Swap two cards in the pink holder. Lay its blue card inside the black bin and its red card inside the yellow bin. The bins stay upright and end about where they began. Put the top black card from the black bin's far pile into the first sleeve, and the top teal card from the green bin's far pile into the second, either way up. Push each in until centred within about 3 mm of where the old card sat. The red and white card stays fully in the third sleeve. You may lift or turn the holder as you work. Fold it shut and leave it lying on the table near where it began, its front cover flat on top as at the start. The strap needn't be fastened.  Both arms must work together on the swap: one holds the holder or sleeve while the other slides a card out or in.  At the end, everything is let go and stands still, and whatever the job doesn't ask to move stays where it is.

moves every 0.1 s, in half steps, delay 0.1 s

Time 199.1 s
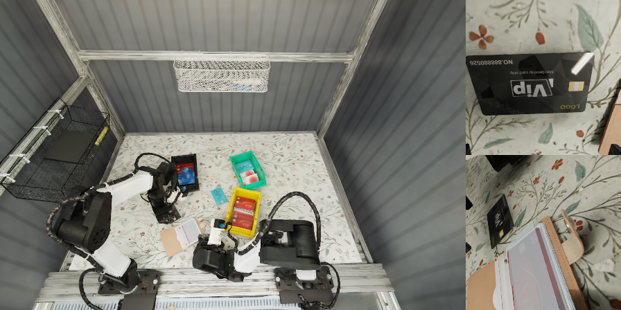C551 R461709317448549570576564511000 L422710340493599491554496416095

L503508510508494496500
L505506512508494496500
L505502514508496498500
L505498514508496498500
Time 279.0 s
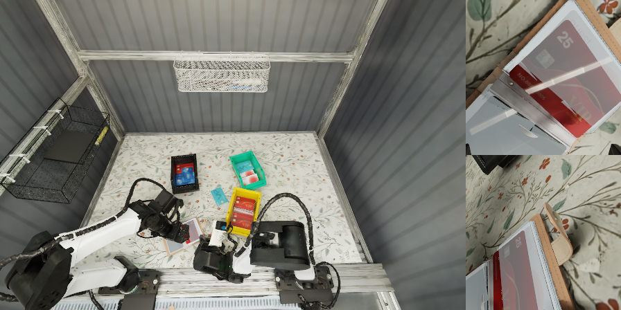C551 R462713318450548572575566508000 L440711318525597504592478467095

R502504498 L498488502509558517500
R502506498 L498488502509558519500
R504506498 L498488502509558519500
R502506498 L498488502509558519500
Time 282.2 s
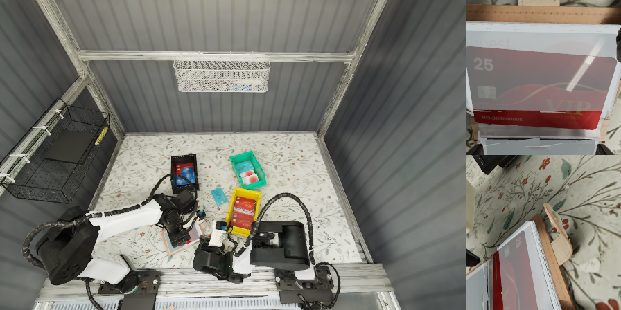C551 R462713318450548572575566508000 L442713319501600500548500412067

R502506498 L498490508501448482460
R502506498 L498490504501444480461
R502506498 L498494502501444480481
R502506498 L500498500499444480500
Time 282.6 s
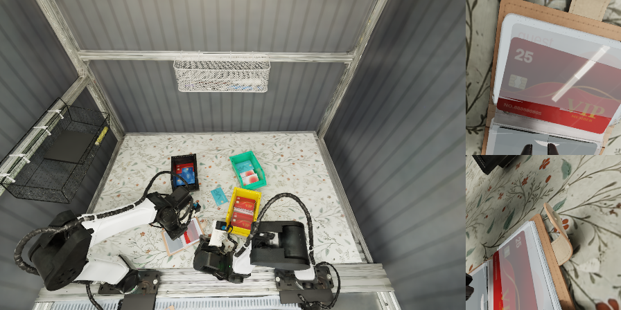C551 R462713318450548572575566508000 L441711321507600503567498426010

R502506498 L502498500499444480500
R502506498 L502500500497442478500
R502508498 L504502500495442478500
R502506498 L504502500493444476500
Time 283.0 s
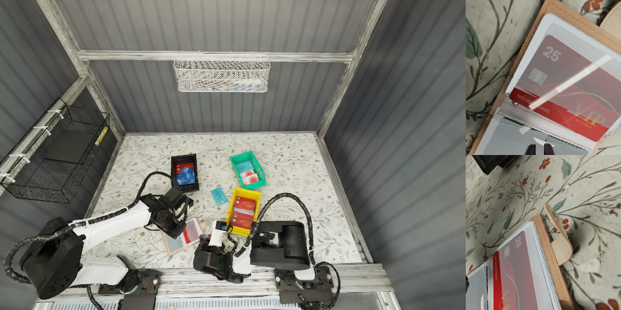C551 R462713318450548572575566508000 L440711322513599506584492446008

R502506498 L506504500491444473500
R502506498 L506504500491444473500
R502508498 L508502500491446473500
R502508498 L510502501491446473500
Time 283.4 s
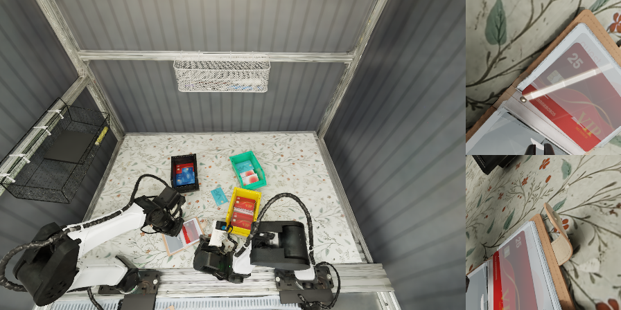C551 R462713318450548572575566508000 L440711322520598506594482471008

R502506498 L510502501493446474500
R502506498 L508502500493446474500
R502506498 L508502500493444474500
R502506498 L508502502491444473500
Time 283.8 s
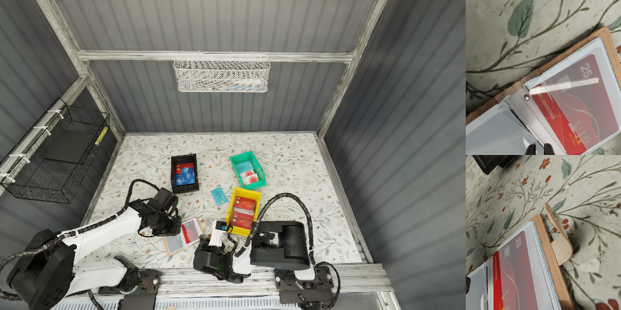C551 R462713318450548572575566508000 L440711322528596509596473497008

R502506498 L508502502491444473500
R502508498 L508502504491444473500
R502506498 L510502505493446474500
R502506498 L510506507495454476500
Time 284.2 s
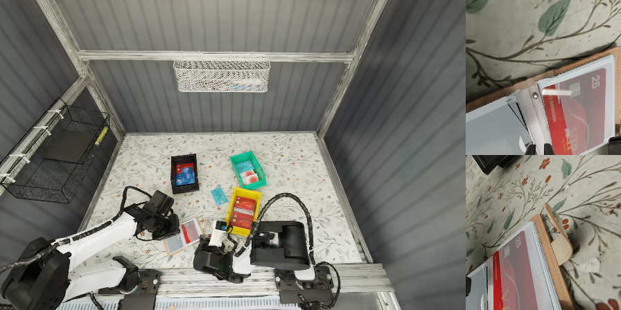C551 R462713318450548572575566508000 L440712321533593513590464523008

R502506498 L510508509497462480500
R502506498 L511512511499474486500
R502506498 L511514511501484488500
R502506498 L512512509500492492500
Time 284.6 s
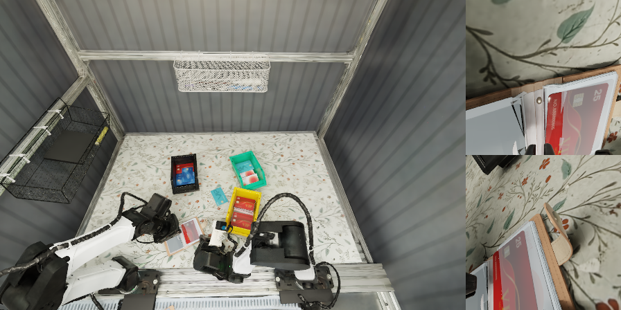C551 R462713318450548572575566508000 L441713322537591517582459539008

R502506498 L510516505500496494500
R502506498 L512518503
R502506498 L508514502502498494500
R502506498 L506512500
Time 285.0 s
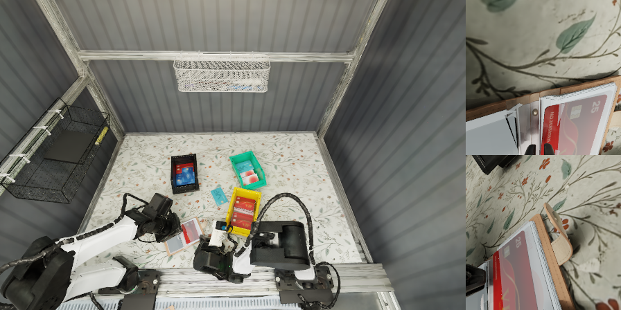C551 R462713318450548572575566508000 L441715323537591518581459542008

R502506498 L506506498
R502506498 L504506498
R502506498 L504508496
R502506498 L502508494
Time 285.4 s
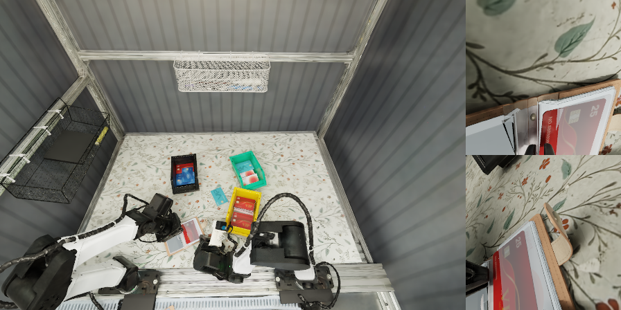C551 R462713318450548572575566508000 L442715324538591519580458542008

R502506498 L502506496
R502506498 L504502498
R502506498 L504498500
R502506498
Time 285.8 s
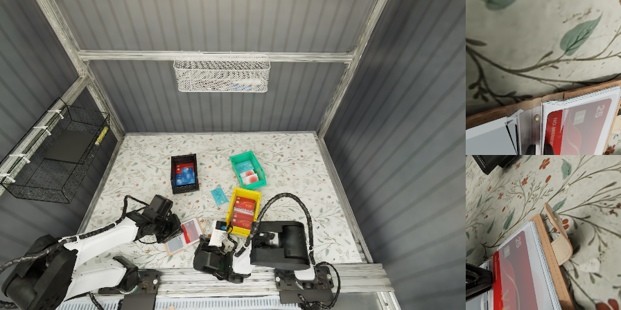C551 R462713318450548572575566508000 L442716323539590519580457542008

R502506498
R502506498
R502506498
R502506498
R502506498 L502498502
R502506498
R502506498 L504500502
R502506498 L504500504
R502506498 L504500504
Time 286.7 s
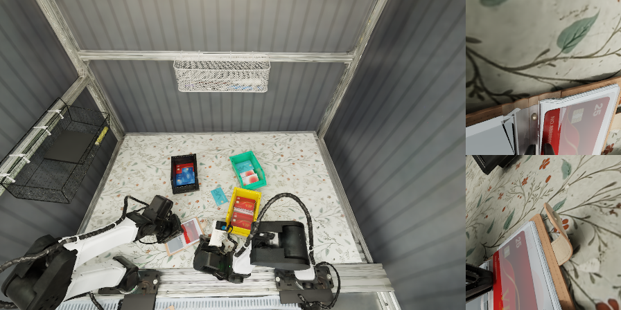C551 R462713318450548572575566508000 L442716323539590519580456542008

R502506498 L502500506
R502506498 L504502506
R502506498 L504504506
R502506498 L504506506
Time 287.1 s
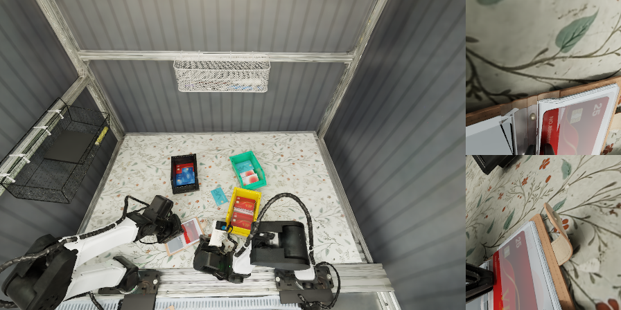C551 R462713318450548572575566508000 L443716323540590519580456542008

R502506498 L504506506
R502506498 L504506506
R502506498 L502508504
R502508498 L500508504
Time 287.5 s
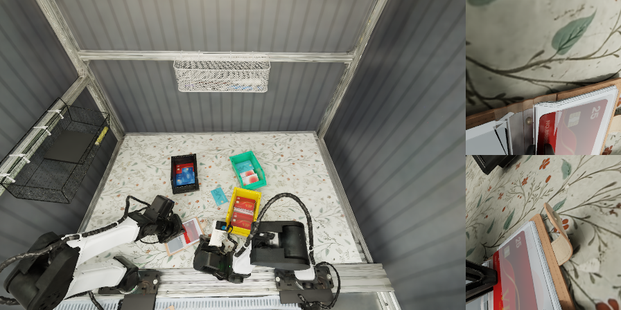C551 R462713318450548572575566508000 L443717324540590519579456542008

R502506498 L498506502
R502506498 L498506502
R502506498 L498506502
R502506498 L498506502
R502506498 L498504500
R502506498 L498504500
R502506498 L498504500
R502506498 L498504500
R502506498 L498504500
R502508498 L492506496498500506500
R502506498 L484510493496500508500
R502506498 L479512489493500512500
R502506498 L471516486493500516500
R502506498 L467518482491502518500
R502506498 L461520480489502521500
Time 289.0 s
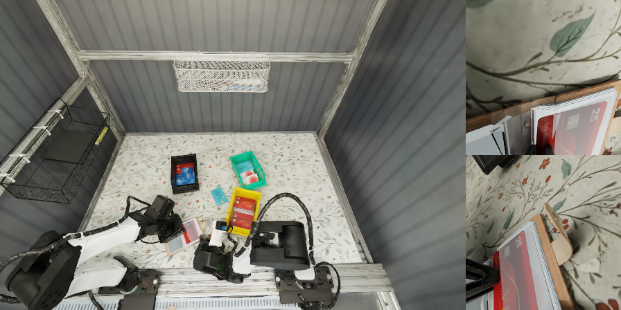C551 R462713318450548572575566508000 L444717324540590519580456541008

R502506498 L453524475487500523500
R502506498 L449526473487498525500
R502506498 L450526471487498525500
R502506498 L446528469484496527500
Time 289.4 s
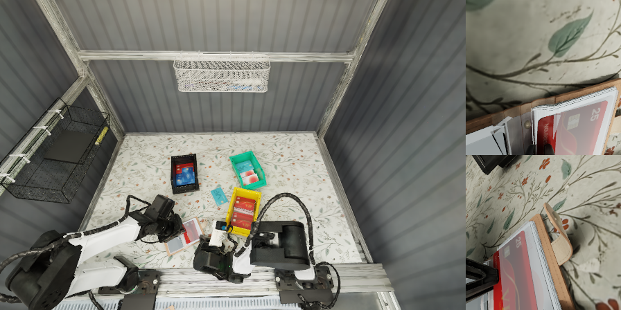C551 R462713318450548572575566508000 L443717324540590518581456539008

R502506498 L440530467482496531500
R502506498 L436532464482496531500
R502506498 L438530464482494531500
R502506498 L440530465482494529500
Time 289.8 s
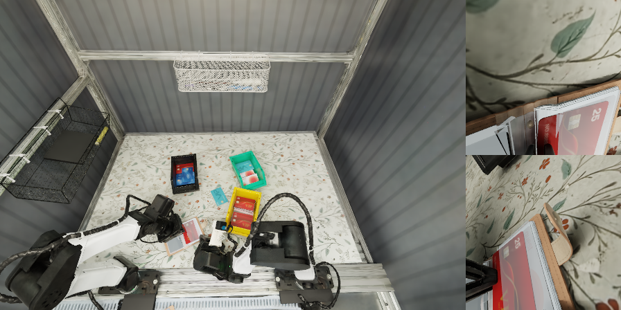C551 R462713318450548572575566508000 L443717324539590518582457539008

R502506498 L440528465482494529500
R502506498 L440526465484494529500
R502506498 L442526465484494529500
R502506498 L442524465484494529500
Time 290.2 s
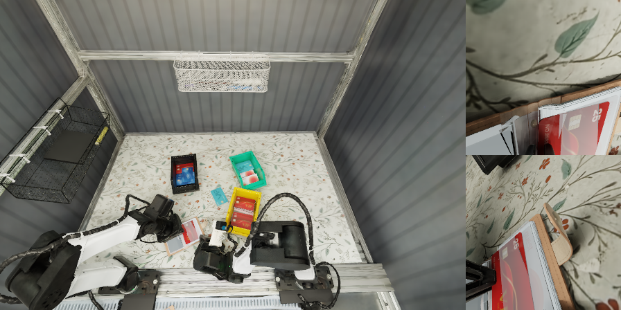C551 R462713318450548572575566508000 L442717324538591517582458539008

R502506498 L444524467484494527500
R502506498 L446524467484494527500
R502506498 L448524467485496525500
R502506498 L450524469485496525500
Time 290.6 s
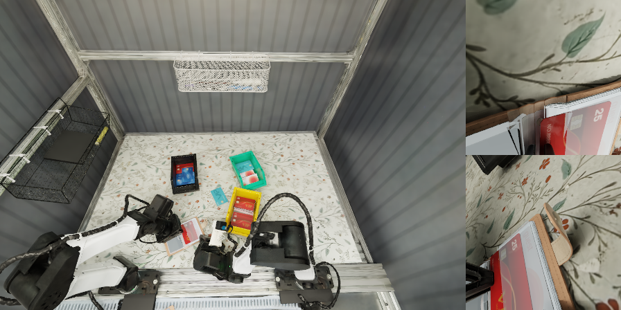C551 R462713318450548572575566508000 L441717323537591517582459540008

R502506498 L450524469485496525500
R502508498 L450524469485496525500
R502506498 L452524469485496525500
R502506498 L452524469485496525500
R502506498 L456518471487494521500
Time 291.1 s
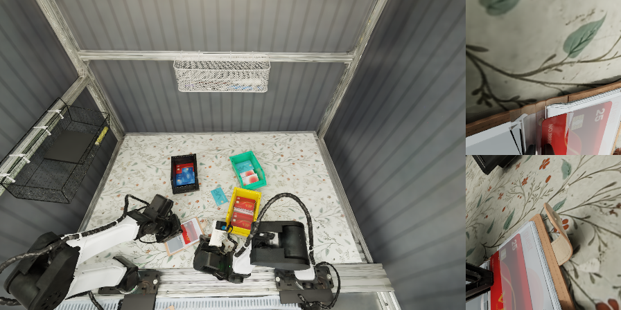C551 R462713318450548572575566508000 L441717323537591517582459540008

R502506498 L462514472489494517500
R502506498 L467508474491496514500
R502506498 L475504477491496510500
R502506498 L481500479494496506500
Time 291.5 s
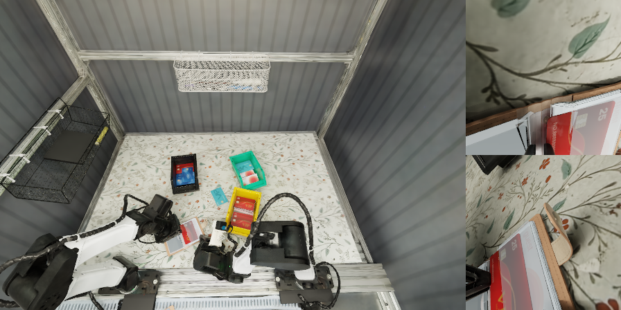C551 R462713318450548572575566508000 L440717323535592517583461540008

R502506498 L489496483494498502500
R502506498 L493482484498512506500
R502506498 L499470486501526512500
R502508498 L503462486505540518540
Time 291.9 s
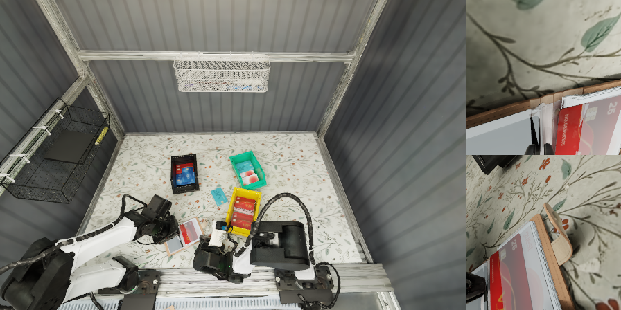C551 R462713318450548572575566508000 L438716321533593515584464540008

R502506498 L510458495509548519540
R502506498 L510466501511554515540
R502506498 L506478500509556515540
R502506498 L504486498507558512539
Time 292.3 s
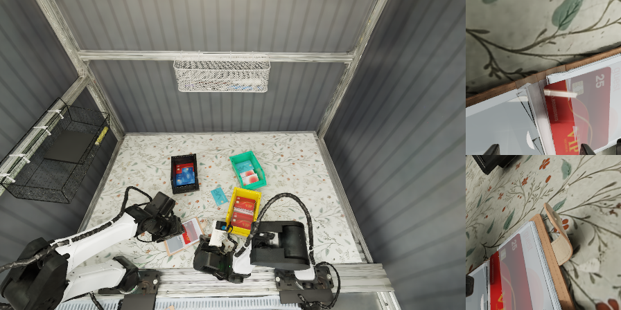C551 R462713318450548572575566508000 L439712320527596511593471520066

R502506498 L506486500509560513520
R502506498 L510482503509562511505
R502508498 L512482505512562509500
R502506498 L512482505510562509500
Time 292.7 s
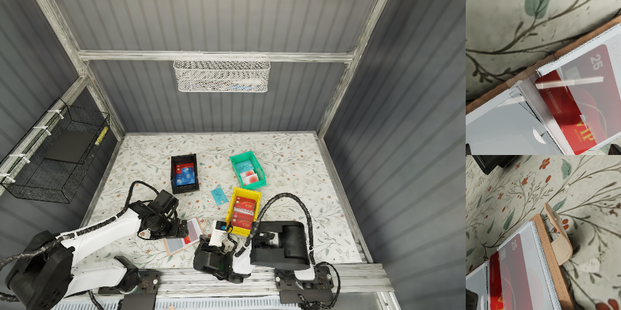C551 R462713318450548572575566508000 L438712319523597506597478494095

R502506498 L512484505510562509500
R502506498 L512484505510562509500
R502506498 L512484505510562509500
R502506498 L512484505510562509500
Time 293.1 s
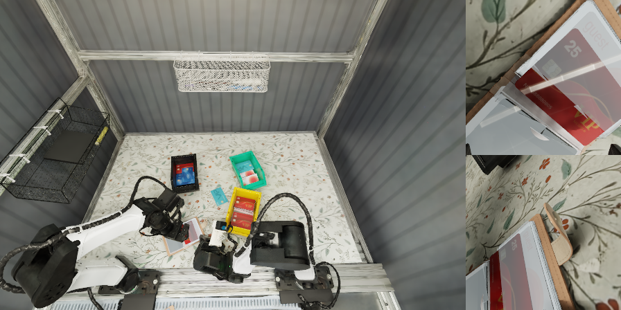C551 R462713318450548572575566508000 L439712319518598503593484466095

R502506498 L512486505509562511500
R502506498 L514486505510562509500
R502506498 L512486505508560508500
R502506498 L512486505508560508500
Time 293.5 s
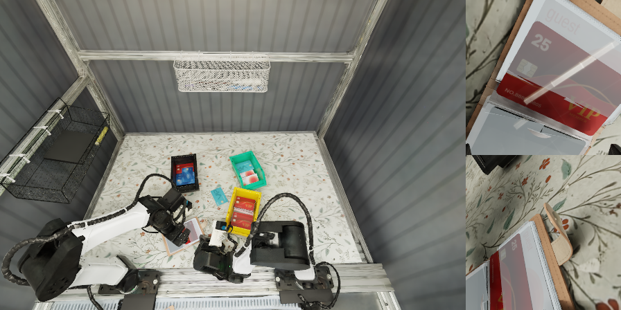C551 R462713318450548572575566508000 L439712318513599501580490441095

R502506498 L512486505508560508500
R502506498 L512486505508562508500
R502506498 L512486505507560510500
R502508498 L514494507506546508500
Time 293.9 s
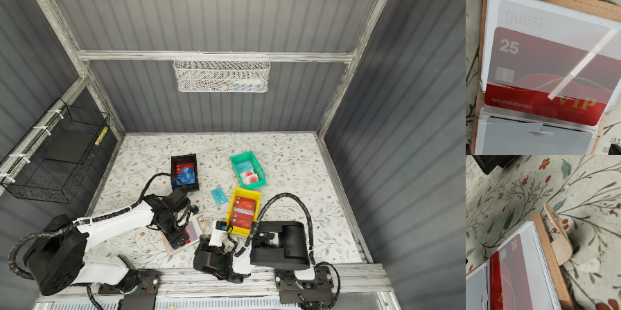C551 R462713318450548572575566508000 L440712318507600500561496421095

R502506498 L516502507504532506500
R502506498 L514504507502520502500
R502506498 L516504509502512500500
R502506498 L519504511502508496500
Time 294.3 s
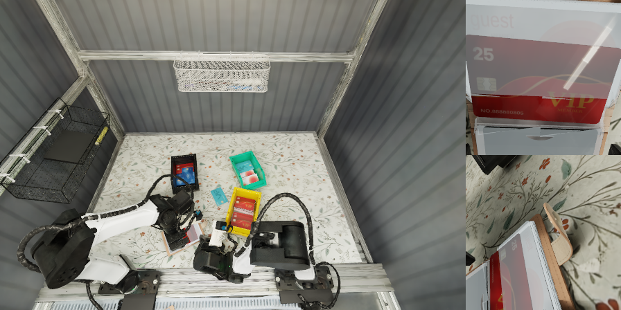C551 R462713318450548572575566508000 L440714318501600499549499413095

R502506498 L519506511502506496500
R502506498 L519508511502504496500
R502508498 L520502509502504496500
R502508498 L518498507502504496500
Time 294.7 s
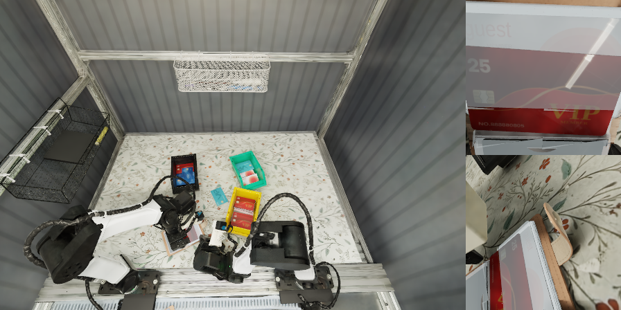C551 R462713318450548572575566508000 L440716319500600499547499412095

R502506498 L516494505502504494500
R502506498 L516492507502502494500
R502506498 L514492505502502494500
R502506498 L514492505502502494500
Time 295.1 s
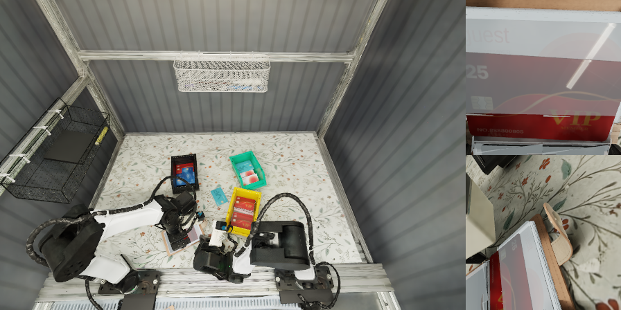C551 R462713318450548572575566508000 L441716319500600499547500412095

R502506498 L514492505
R502506498 L512492505
R502508498 L510492505
R502506498 L508494504
R502508498 L506496502
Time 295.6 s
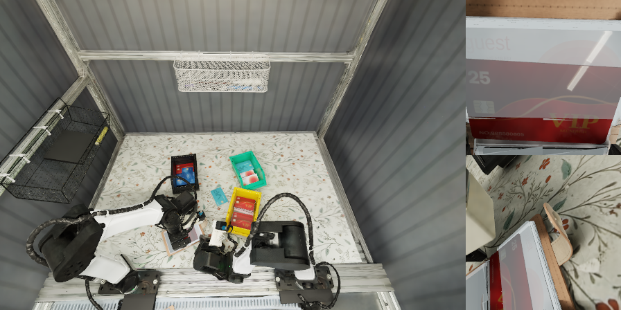C551 R462713318450548572575566508000 L442716319500600500546500411095

R502506498 L504496500
R502506498 L502496500
R502506498
R502506498
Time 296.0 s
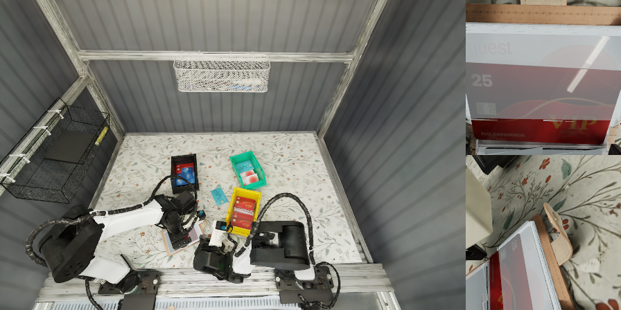C551 R462713318450548572575566508000 L442715320501600501546500411095

R502506498
R502506498
R502506498 L500502500
R502506498 L502504502
R502506498 L504506502
R502506498 L504508502
R502506498 L506512502
R502506498 L506514500
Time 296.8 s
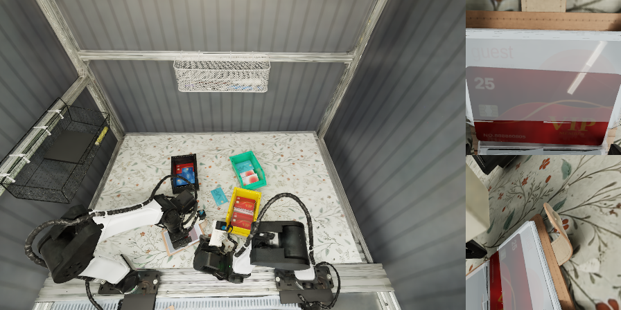C551 R462713318450548572575566508000 L443715320502600501546500411095

R502506498 L504514500
R502506498 L504514500
R502506498 L502512500
R502508498 L502510500
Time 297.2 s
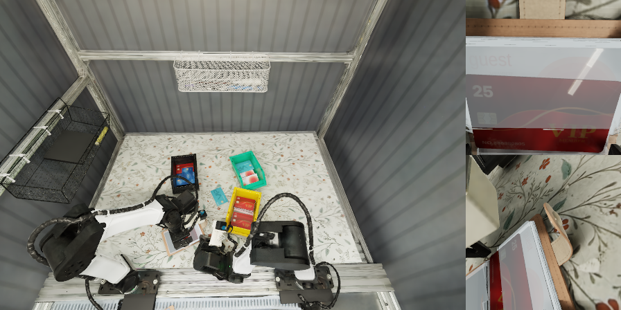C551 R462713318450548572575566508000 L443716320503600501545500411095

R502508498 L500510498
R502506498 L500508498
R502506498 L500508498
R502506498 L500504500
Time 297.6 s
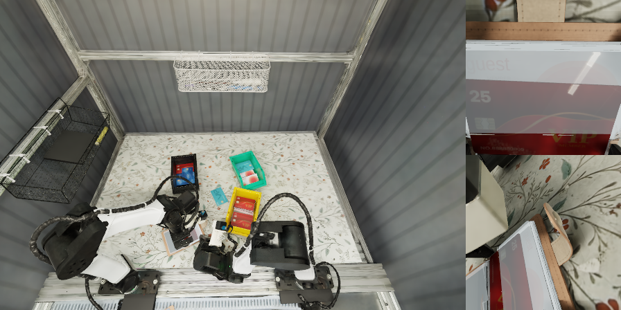C551 R462713318450548572575566508000 L444717320502600501545500411095

R502506498
R502506498
R502508498
R502506498
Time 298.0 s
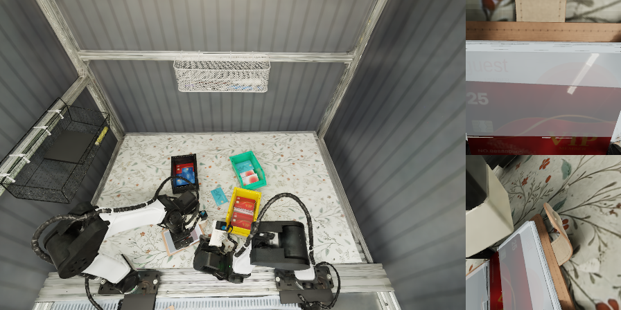C551 R462713318450548572575566508000 L444717320502600501546500411095

R502506498 L500500500500500500495
R502506498 L500500500500500500495
R502506498 L500500500500500500495
R502506498 L500500500500500500495
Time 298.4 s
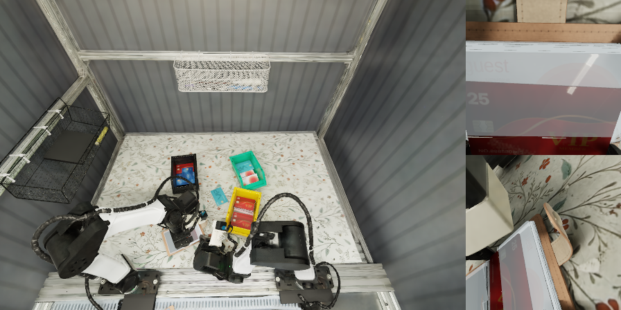C551 R462713318450548572575566508000 L444717320502600501546500411090

R502506498 L500500500500500500495
R502506498 L500500500500500500495
R502508498 L500500500500500500495
R502506498 L500500500500500500495
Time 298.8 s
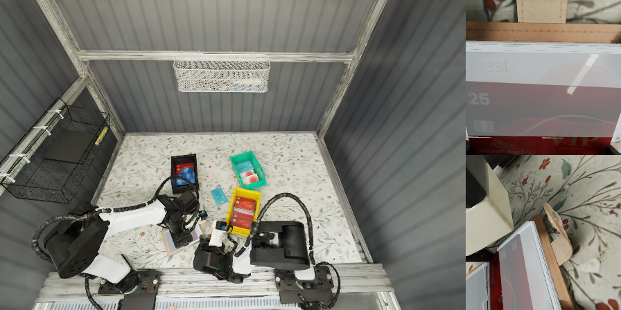C551 R462713318450548572575566508000 L444717320502600501546500411085

R502506498 L500500500500500500495
R502506498 L500500500500500500508
R502506498 L492500496498500502500
R502506498 L484498491
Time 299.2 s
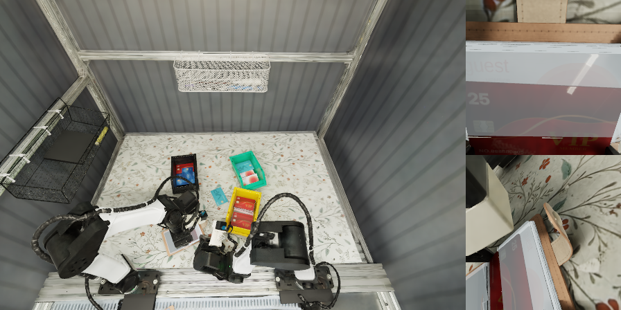C551 R462713318450548572575566508000 L444717320502600501546500411085

R502508498 L477498487498500506500
R502506498 L469498482498502506500
R502506498 L463498478496502508500
R502508498 L455496473495502510500
R504506498 L450496471493502512500
R504508498 L444498469491502514500
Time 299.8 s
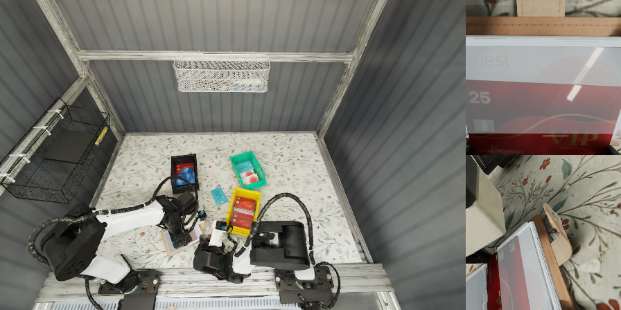C551 R462713318450548572575566508000 L443717320502600501546500411085

R504508498 L444498467491500516500
R504508498 L444500467491502516500
R504508498 L446500467491502516500
R504508498 L446500467491502514500
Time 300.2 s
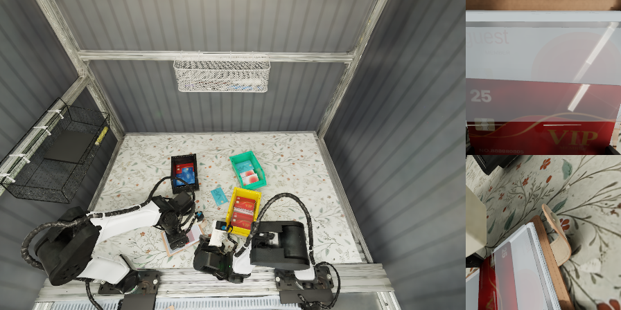C551 R462713318450548572575566508000 L440716318501600500546500411085

R504508498 L446500467491500514500
R504508498 L446500467491500514500
R504508498 L452500469491502514500
R504508498 L458502472491502514500
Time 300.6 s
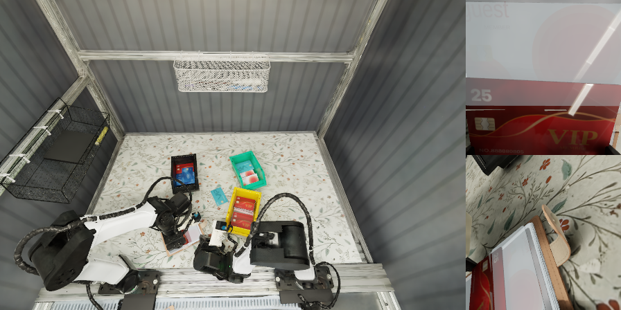C551 R462713318450547572575566508000 L437715317501600500546499411085

R502508498 L463504474493502512500
R502506498 L469504476493502510500
R502508498 L471504478495502510500
R502508498 L473506480495502510500
